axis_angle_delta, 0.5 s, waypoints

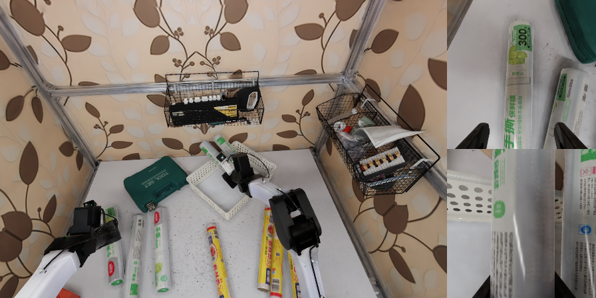R 582 -107 69, 74 29 -61, 56 -77 32, 48. L 308 342 119, 53 19 -83, 35 -94 0, 65. Camera -55 -57 869, 70 -3 -72, -7 -100 -2

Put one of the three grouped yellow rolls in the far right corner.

right position: 0.2 0.0 0.2; rotation: 0.25 -0.95 0.20 0.8; gripper: 5.8
left position: -0.1 0.1 0.0; rotation: 0.55 0.82 -0.13 0.2; gripper: 6.5
